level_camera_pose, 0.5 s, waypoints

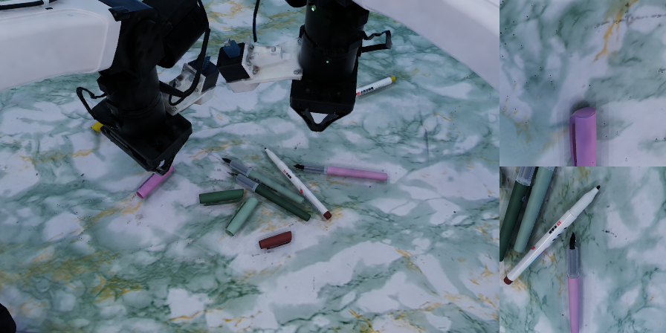R 83 585 410, 0 100 0, 14 0 99, 31. L -120 651 385, 0 100 0, 75 0 -66, 40. Camera 707, 0 87 50, 100 0 0
R521646352500600500514500599031 L470663346500600500575500434040

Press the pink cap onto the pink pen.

L470669346499600500576501435039
